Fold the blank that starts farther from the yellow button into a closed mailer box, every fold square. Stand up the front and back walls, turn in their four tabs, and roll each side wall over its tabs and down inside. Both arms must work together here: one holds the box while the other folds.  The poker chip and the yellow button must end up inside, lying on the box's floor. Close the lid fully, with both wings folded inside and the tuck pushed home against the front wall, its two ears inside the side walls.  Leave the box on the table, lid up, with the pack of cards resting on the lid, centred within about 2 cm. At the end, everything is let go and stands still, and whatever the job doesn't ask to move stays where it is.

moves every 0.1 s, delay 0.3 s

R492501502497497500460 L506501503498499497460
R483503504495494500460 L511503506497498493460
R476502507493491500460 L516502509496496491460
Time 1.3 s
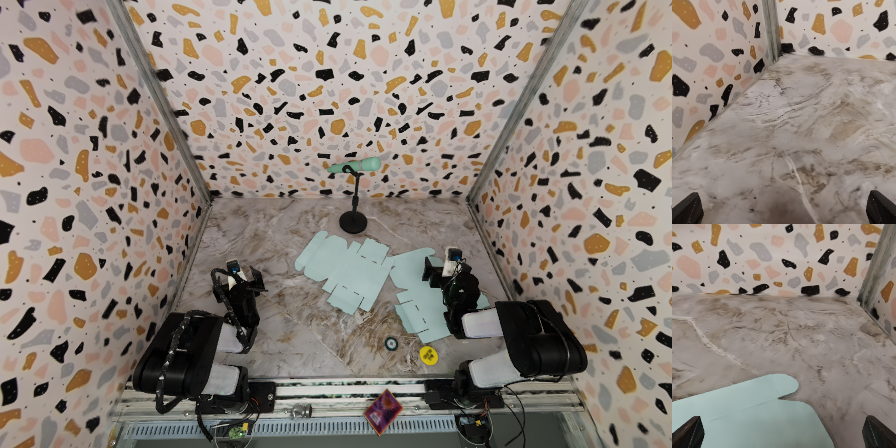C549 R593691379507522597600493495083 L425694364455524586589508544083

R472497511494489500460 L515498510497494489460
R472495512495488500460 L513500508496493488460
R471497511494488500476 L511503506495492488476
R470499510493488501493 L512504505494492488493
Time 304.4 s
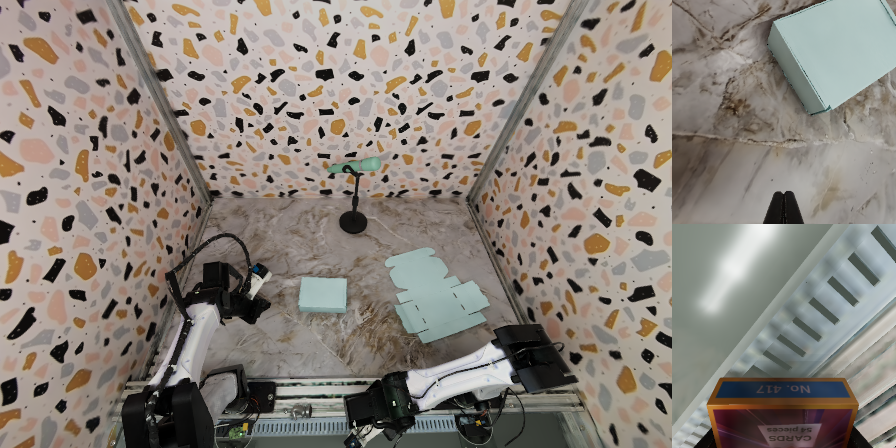C549 R534716274498600501434498575060 L456695337550579536581472448000

R502502502
R502502502
R502482502
R503462501
R496443514
R485427524
R482444534499503502490
R486467536499504500490
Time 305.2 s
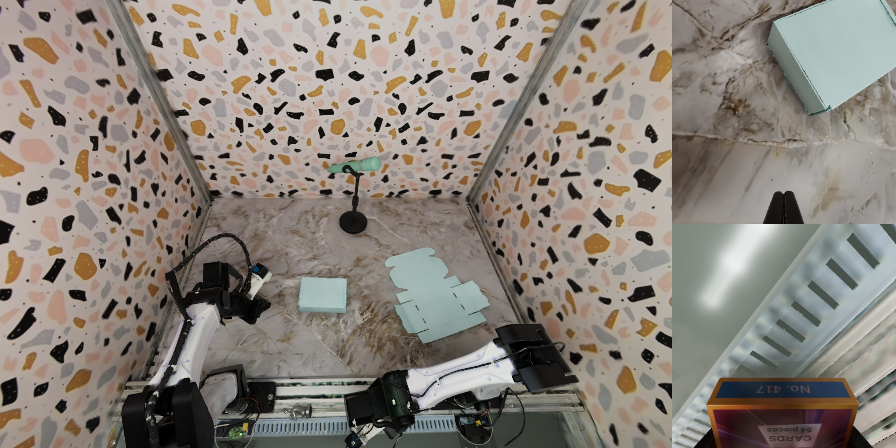C549 R534710276501600502435499576060 L456695337550579536581472448000

R492486536499505497490
R493492523499502497490
R485490523499503500490
R480487526499504502490
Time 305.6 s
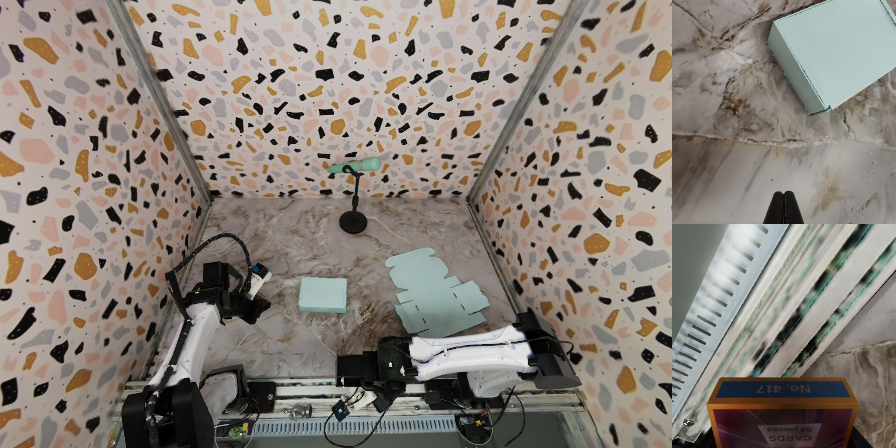C549 R528699291499600503444497583060 L456695337550579536581472448000

R476487534499507503490
R481488526499505503490
R481489524499505502490
R479488526499505502490
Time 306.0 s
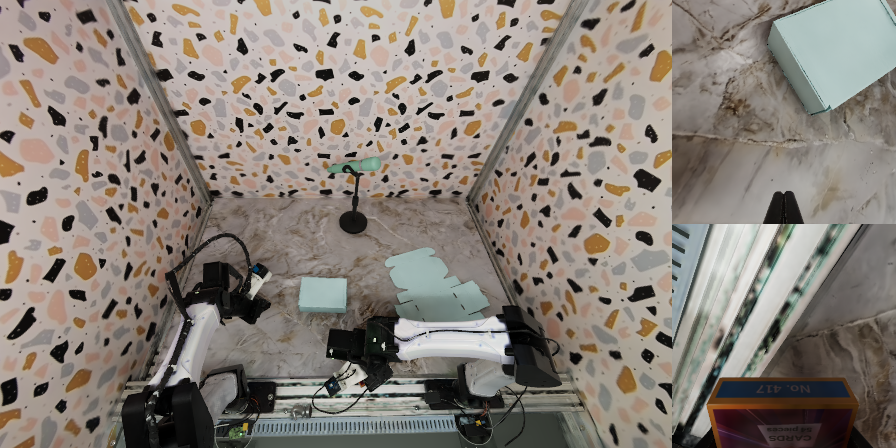C549 R523698300501600503451498587060 L456695337550579536581472448000

R475488534499508503490
R481488526499506503490
R482488524499506503490
R481488525498506502490
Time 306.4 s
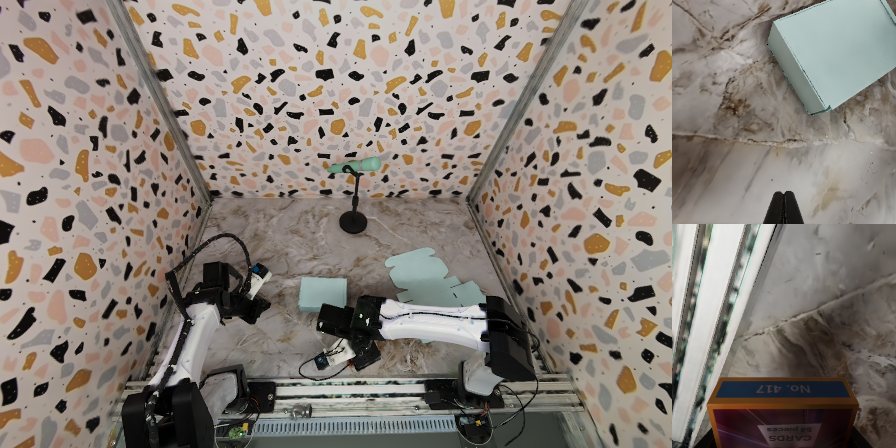C549 R517698312500600503461498592060 L456695337550579536581472448000

R476488533498508502490
R481489526499506502490
R484489521498505502490
R485488518498505502490
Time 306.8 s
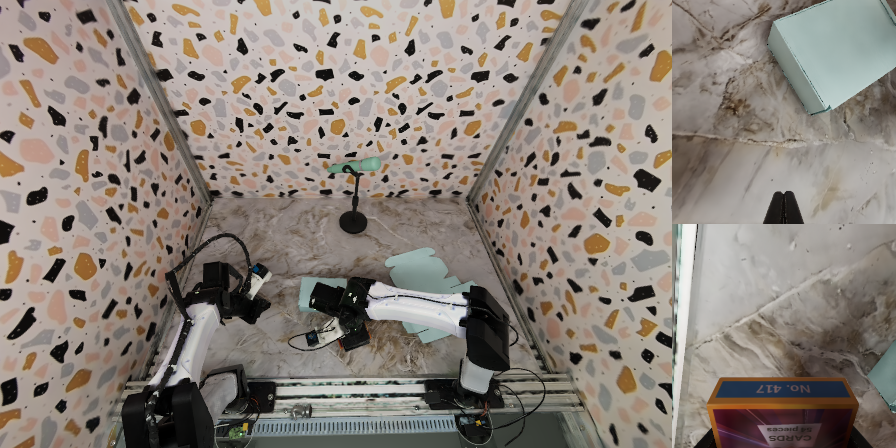C549 R513698321500600503469498595060 L456695337550579536581472448000

R481488524498507502490
R481489528498509502490
R482489526498509502490
R482489525498509502490
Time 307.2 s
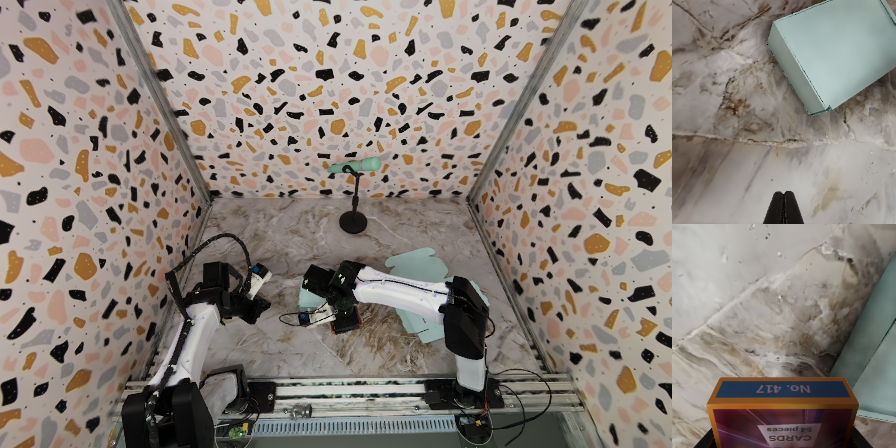C549 R508697330500600503475497597060 L456695337550579536581472448000

R482488524498509502490
R482489525498510502490
R485489521498509501490
R488490516497508501490
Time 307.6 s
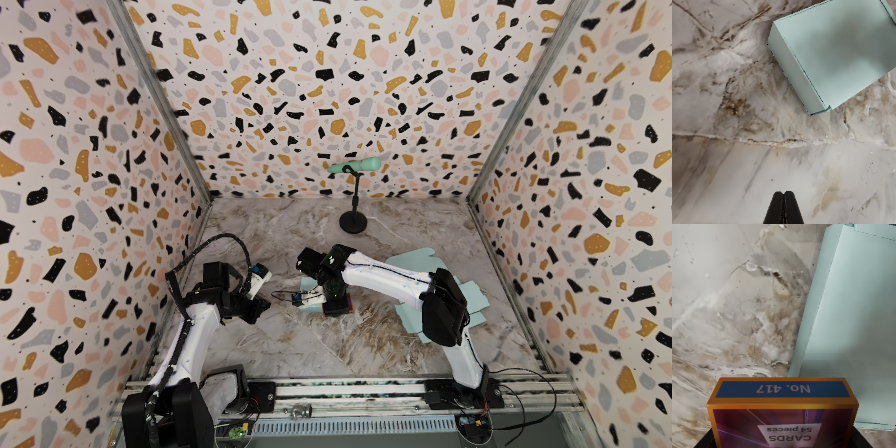C549 R502697342500600503485497599060 L456695337550579536581472448000

R490490513497507501490
R490489512497506501490
R493490506497505501490
R494490504497504501490
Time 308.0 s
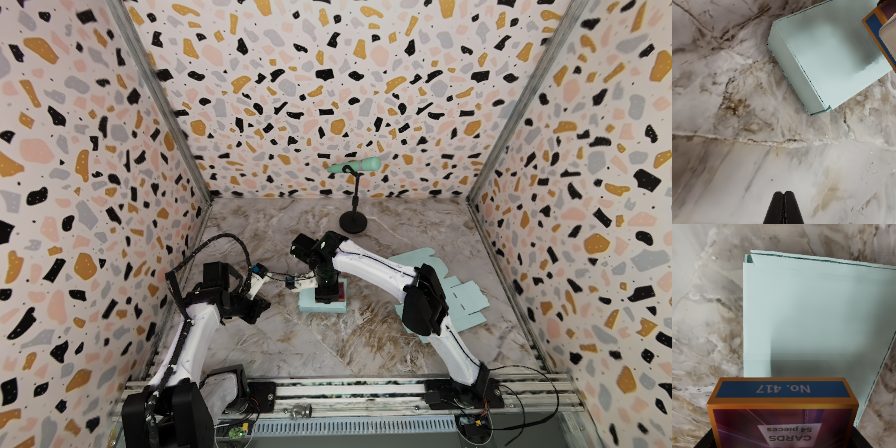C549 R497697351500600503494497600060 L456695337550579536581472448000

R496491501497504500490
R493490503498504501490
R496491501497503501490
R500495496497502500490
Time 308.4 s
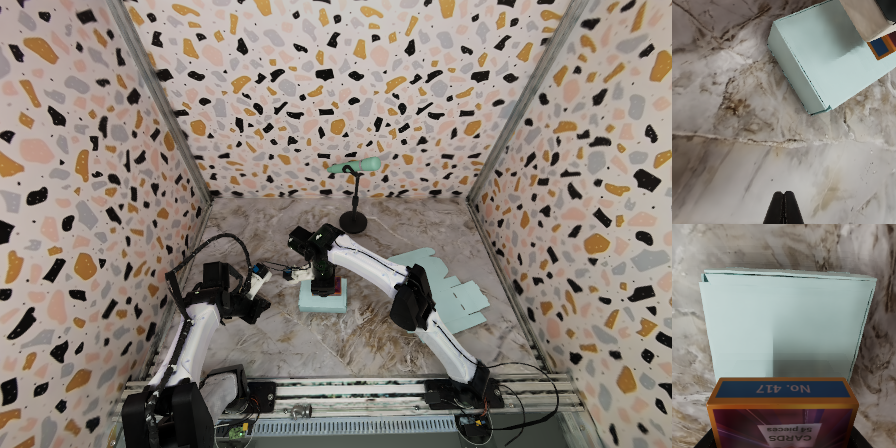C549 R495697355500600503498497600060 L456695337550579536581472448000

R503498493497501500490
R500499493
R498501493
R494491496500501505490
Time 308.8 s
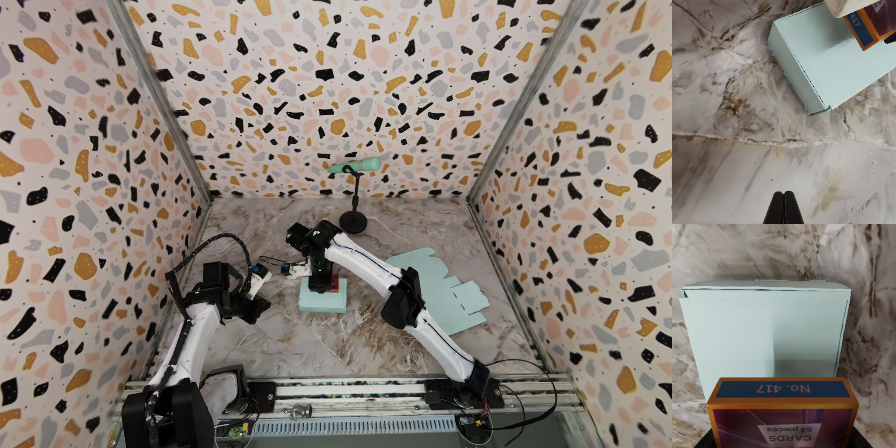C549 R495699357502600501501498600060 L456695337550579536581472448000

R491482498502501507490
R491476498502500508490
R492476497502500507490
R493475497502500507490
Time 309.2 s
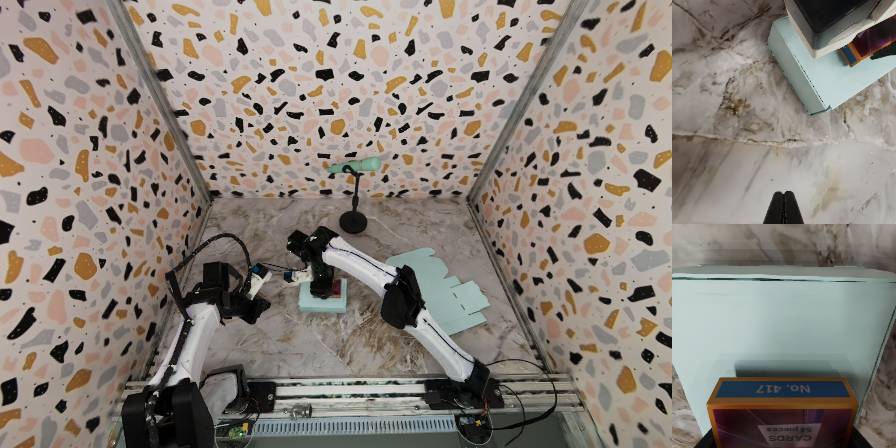C549 R496704356505600499501501600060 L456695337550579536581472448000

R494475496501500507490
R494475496501500506490
R495477496501500506490
R496484497501500504490
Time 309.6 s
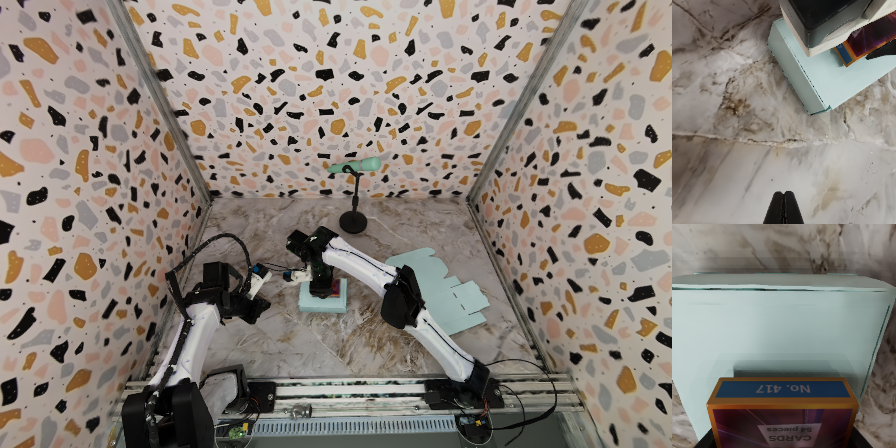C549 R495704356504600500501500600060 L456695337550579536581472448000

R497491497
R498499498
R499503498
R499503499
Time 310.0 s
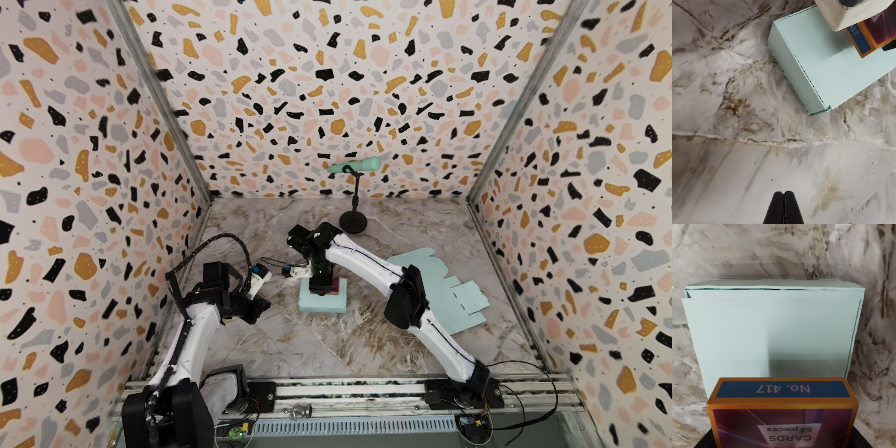C549 R494697356498600502502498600060 L456695337550579536581472448000

R499503500
R499504500
R500504500
R500505500
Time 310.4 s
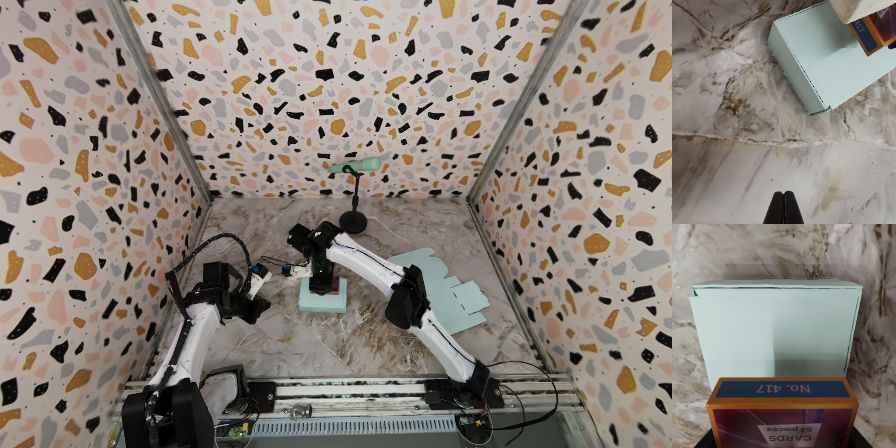C549 R494697356498600501502499600060 L456695337550579536581472448000

R500505500
R500504500
R500504500
R501504500
R500504500
R500504500
R500504500
R500504500
R500502500
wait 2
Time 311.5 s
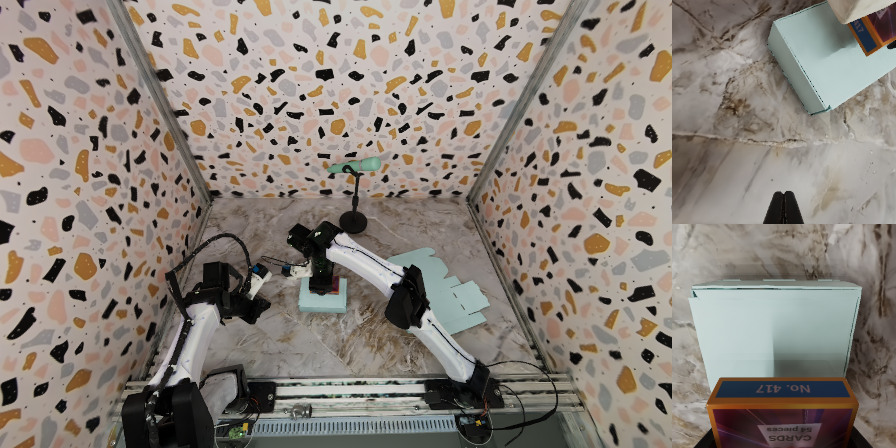C549 R494698356499600501502499600060 L456695337550579536581472448000

hold
R493502501
R487506501
R489512500
R497518497
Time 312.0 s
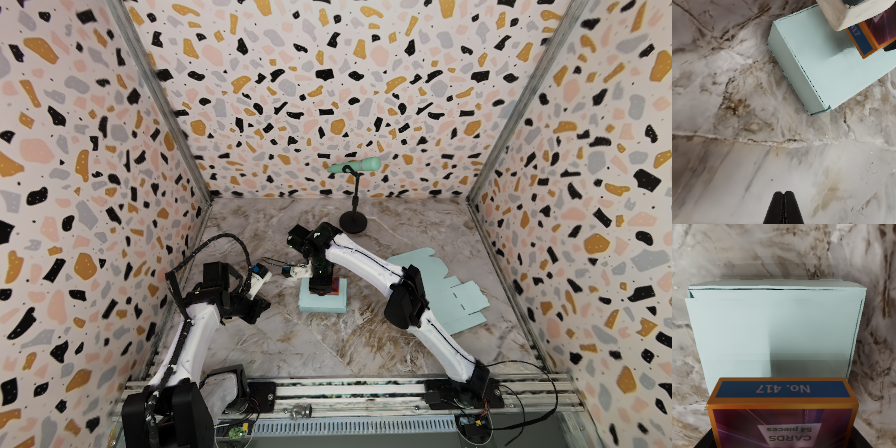C549 R494698356499600501502499600060 L456695337550579536581472448000

R504516496498500497490
R502510500
R498500502
R497492503502500503490
